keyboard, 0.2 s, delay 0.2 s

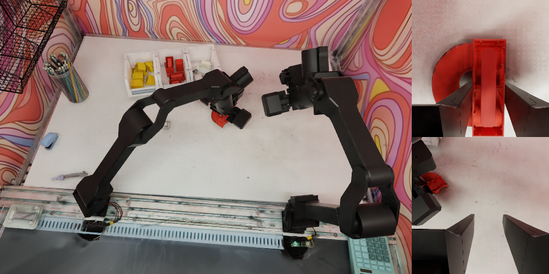R 257 612 453, -5 85 53, 97 -8 23, 31. L 95 789 515, 18 96 20, 77 -1 -64, 27. Camera 811, 2 88 47, 100 -2 0

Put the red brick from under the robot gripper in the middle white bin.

L> a20 r46 w26 i1 q6 l4 x27
